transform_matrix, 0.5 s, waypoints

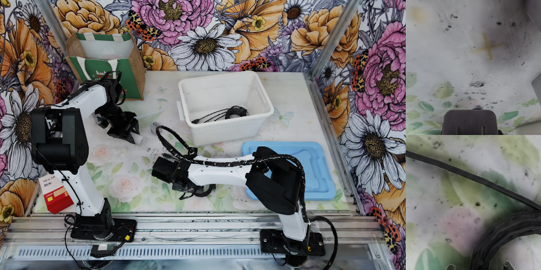R 177 38 18, 35 -3 -94, -6 -100 1, 33. L 312 260 81, -7 -36 -93, 95 -30 5, 34. Camera -162 -7 844, 55 2 -83, 6 -100 2
right matrix: 0.934 -0.061 0.351 0.177 -0.053 -0.998 -0.034 0.038 0.352 0.013 -0.936 0.018; gripper: 0.033
left matrix: 0.298 0.952 -0.069 0.312 0.883 -0.302 -0.358 0.260 -0.362 0.046 -0.931 0.081; gripper: 0.034

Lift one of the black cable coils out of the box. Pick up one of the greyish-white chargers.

right matrix: 0.937 -0.050 0.347 0.179 -0.043 -0.999 -0.027 0.040 0.347 0.011 -0.938 0.048; gripper: 0.034
left matrix: 0.298 0.952 -0.068 0.312 0.883 -0.302 -0.358 0.260 -0.362 0.047 -0.931 0.081; gripper: 0.000
